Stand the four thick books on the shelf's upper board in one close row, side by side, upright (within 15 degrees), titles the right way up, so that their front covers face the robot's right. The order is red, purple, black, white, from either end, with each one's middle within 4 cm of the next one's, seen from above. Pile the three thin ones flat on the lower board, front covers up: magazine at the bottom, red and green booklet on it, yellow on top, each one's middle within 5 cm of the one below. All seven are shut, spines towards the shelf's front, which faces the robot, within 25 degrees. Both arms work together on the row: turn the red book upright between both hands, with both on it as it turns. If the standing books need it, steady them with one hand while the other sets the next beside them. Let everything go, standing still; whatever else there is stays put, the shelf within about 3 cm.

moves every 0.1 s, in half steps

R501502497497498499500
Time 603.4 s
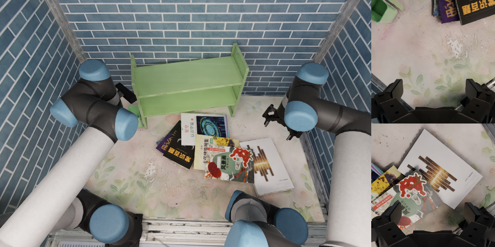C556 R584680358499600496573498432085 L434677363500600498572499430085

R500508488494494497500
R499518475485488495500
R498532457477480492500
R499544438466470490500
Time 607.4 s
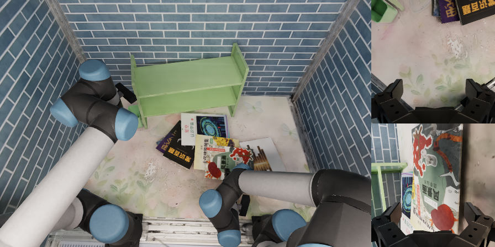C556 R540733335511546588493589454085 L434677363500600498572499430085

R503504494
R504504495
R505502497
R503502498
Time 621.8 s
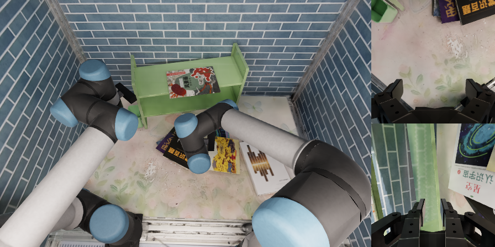C556 R501699386491548588499588452022 L434677363500600498572499430085

R543694323496520509500
R538646362498516508500
R570662325501518509500
R597658308503520510500
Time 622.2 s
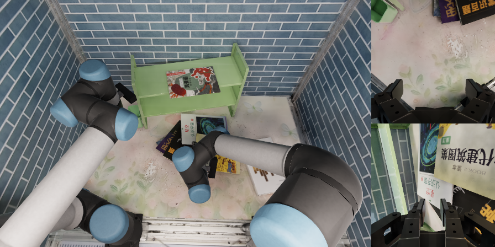C556 R506722364496548587491587452022 L434677363500600498572499430085

R586624344502516508500
R597608349504514507500
R584578382503510505500
R563552417502508503500
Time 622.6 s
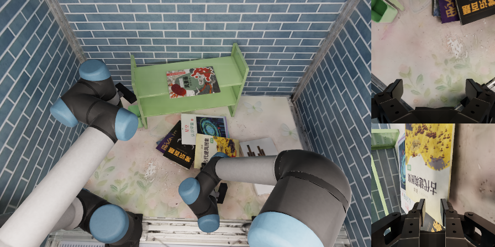C556 R517736346500547588484587454022 L434677363500600498572499430085

R542532448
R523518473
R511512487
R506508494
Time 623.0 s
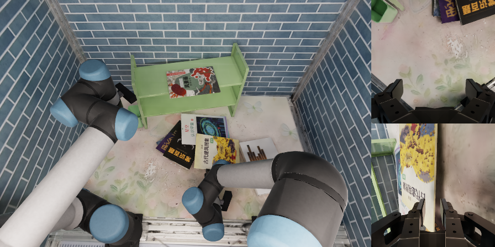C556 R521739341501546589483587455022 L434677363500600498572499430085

R503506498
hold
hold
hold
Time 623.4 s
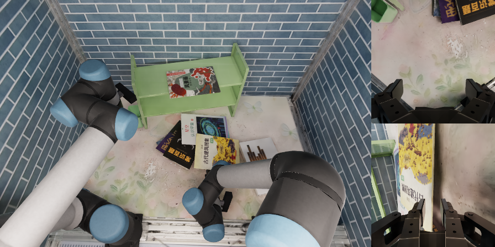C556 R521740340502547588483587454022 L434677363500600498572499430085

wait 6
R498498501
hold
hold
hold
R500498512501500502514
R502498524502500503514
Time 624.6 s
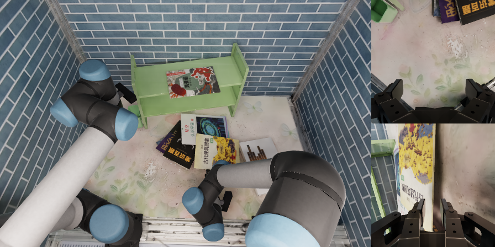C556 R521739341502547588483587454022 L434677363500600498572499430085

R504498523501500502514
R505504529500500504520
R509510532500500504511
R509514532500500504507
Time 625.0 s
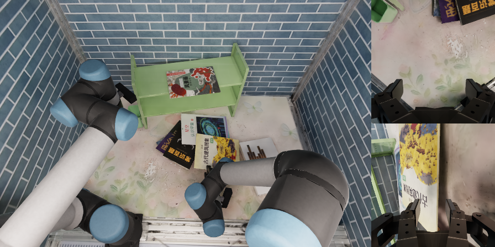C556 R521739345501546589481587455038 L434677363500600498572499430085

R509514536500500504507
R507514540
R505512536
R503512537
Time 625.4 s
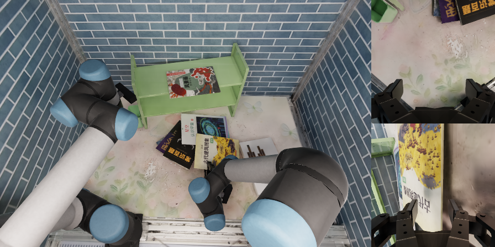C556 R521740350500546589480587455043 L434677363500600498572499430085

R504512539
R505510536
R504496528
R507480519
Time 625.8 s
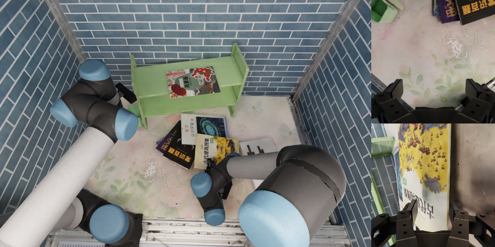C556 R522741354500546589480587455043 L434677363500600498572499430085

R507468508502500499485
R506458499504500500485
R505458493511502498471
R506462490518504499471
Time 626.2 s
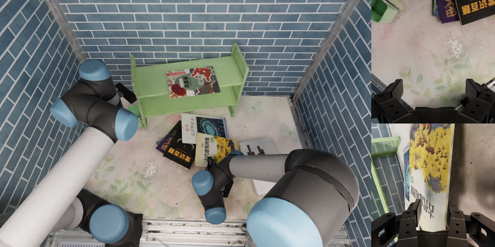C556 R522737355500544590480588457031 L434677363500600498572499430085

R508462491524504498479
R509460492528506496484
R512456493530506496494
R513454495530506496500
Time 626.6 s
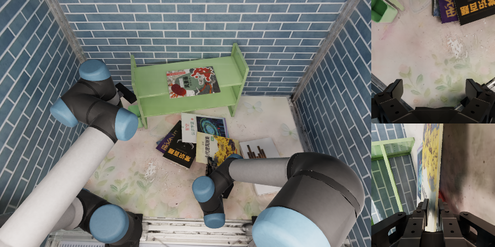C556 R523731354503534594480592467012 L434677363500600498572499430085

R511466496524504498488
R509480495517502497488
R504494495509502499488
R503502494
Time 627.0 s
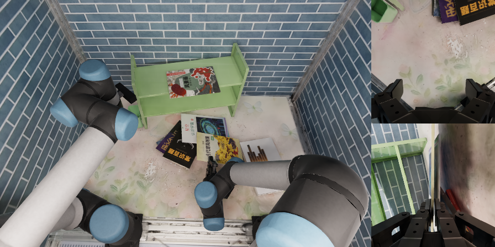C556 R524728354504526597480595475005 L434677363500600498572499430085

R501506495502500499495
R503508494
R503508494
R503506494
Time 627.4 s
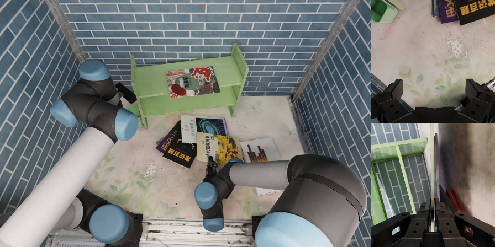C556 R524728354504525597480595476005 L434677363500600498572499430085

R504506495
R502506496
R502504496
hold
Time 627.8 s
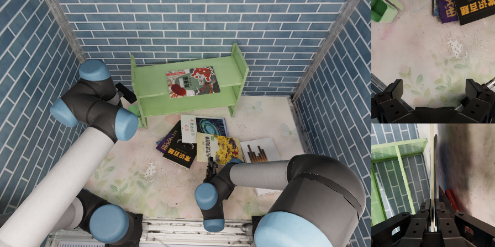C556 R524729354504525597480595476005 L434677363500600498572499430085

hold
hold
R500478500503492498496
R498458501509482495496
R492414507513470490496
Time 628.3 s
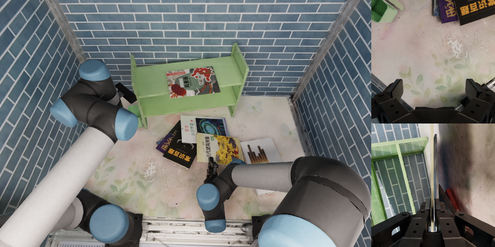C556 R524727353501525597482595476005 L434677363500600498572499430085

R488376511518462487496
R478344522517468486496
R472324528517474486496
R476360523513484490496
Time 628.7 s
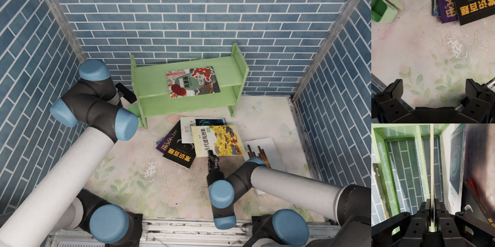C556 R522711355490519598491598480005 L434677363500600498572499430085

R472352528511490491496
R470344531509492492496
R465326539508494491496
R472358532508496493496
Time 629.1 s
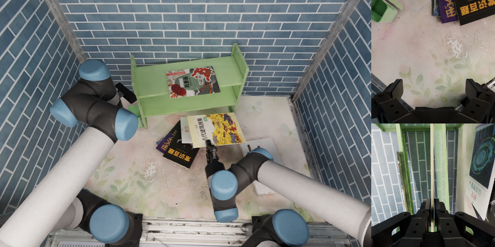C556 R519697358487516598495598483005 L434677363500600498572499430085

R471350533507496492496
R469342534508496491496
R465326539508496491496
R471356530508496493496
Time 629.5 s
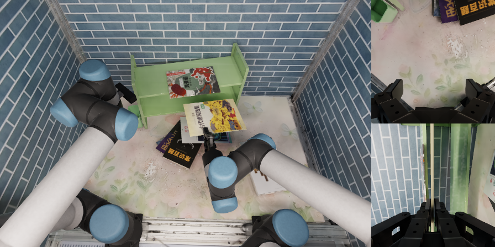C556 R515677363486515598501599485005 L434677363500600498572499430085

R478394522507496496496
R486434512
R492460507
R496476505
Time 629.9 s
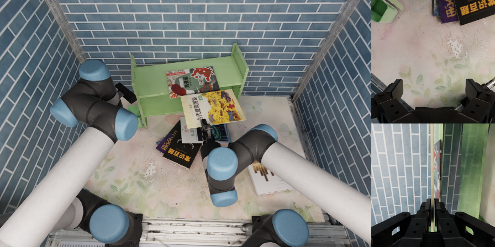C556 R513668365485513598503599487005 L434677363500600498572499430085

R498482504
R499486503
R501490502
R500496500
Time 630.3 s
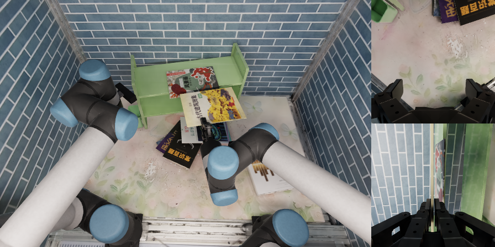C556 R513666365484512598502599488005 L434677363500600498572499430085

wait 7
R500504500
R500504500
hold
hold
hold
hold
hold
hold
R489498518
R466496566
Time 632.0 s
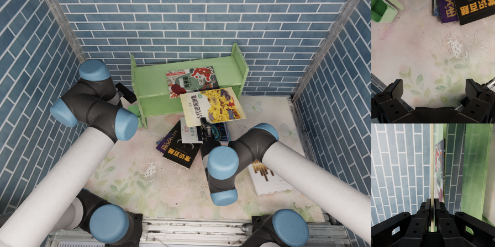C556 R512666365485512598502599488005 L434677363500600498572499430085

R436498634503502501496
R411506702
R398520751
R419520708
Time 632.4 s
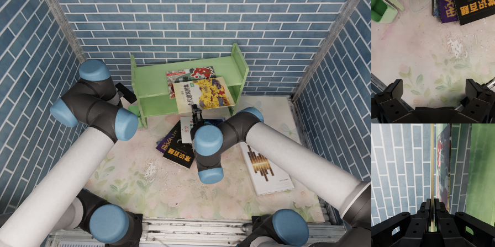C556 R503668385485512598502599488005 L434677363500600498572499430085

R430532702505502501496
R448532662
R466522617
R479514575
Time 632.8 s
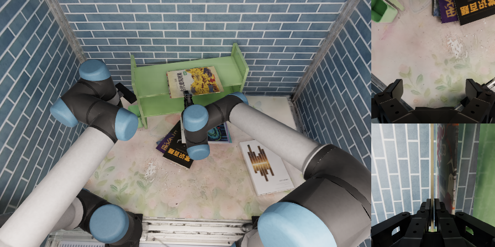C556 R497671404486511598501599489005 L434677363500600498572499430085

R488504544
R495498524
R496494514
R498494508
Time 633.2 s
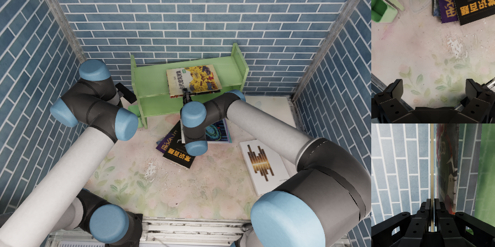C556 R495673409486510598501599490005 L434677363500600498572499430085

R499494505
R499494503
hold
hold
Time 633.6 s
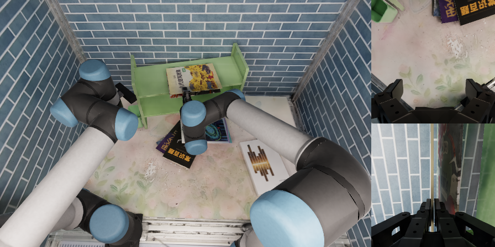C556 R495672410486510599501600490005 L434677363500600498572499430085

hold
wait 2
R502500499492500498496
R502500499485500497496
R500498500474500494514
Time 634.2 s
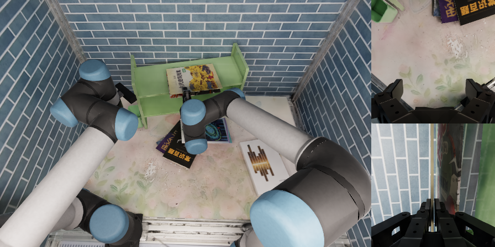C556 R495672410486512598502599488005 L434677363500600498572499430085

R501498502465500495505
R499502503455500494510
R500504504449500492510
R501508502452500493507
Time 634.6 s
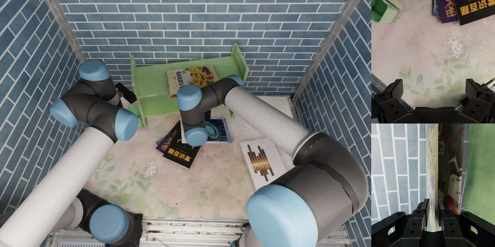C556 R495672410486529595505596471013 L434677363500600498572499430085

R501510497455500494507
R501510490467500496509
R502508483477500497508
R503506477487500498505
